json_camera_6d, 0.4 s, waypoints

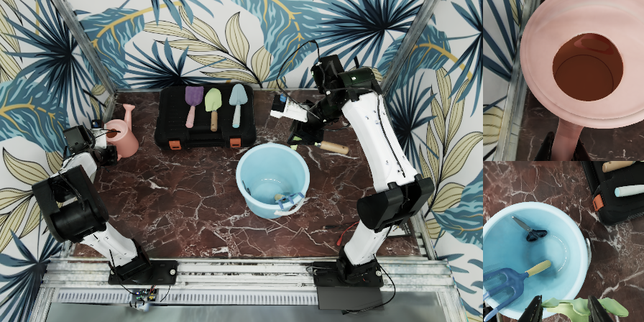R 139 -69 783, -46 36 81, 23 -83 50, 41. L -463 -28 1013, -11 -14 98, 99 -3 11, 16. Camera 940, -2 -50 -87
{"right": {"position": [0.139, -0.069, 0.783], "rotation": [-0.860, -0.416, -0.296, 0.230, -0.833, 0.503], "gripper": 0.041}, "left": {"position": [-0.463, -0.028, 1.013], "rotation": [-0.016, -0.989, -0.146, 0.994, -0.031, 0.105], "gripper": 0.016}}

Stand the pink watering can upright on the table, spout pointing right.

{"right": {"position": [0.261, -0.094, 0.849], "rotation": [-0.639, -0.769, -0.004, 0.711, -0.593, 0.379], "gripper": 0.026}, "left": {"position": [-0.462, -0.044, 0.978], "rotation": [-0.010, -0.990, -0.143, 0.995, -0.024, 0.100], "gripper": 0.000}}
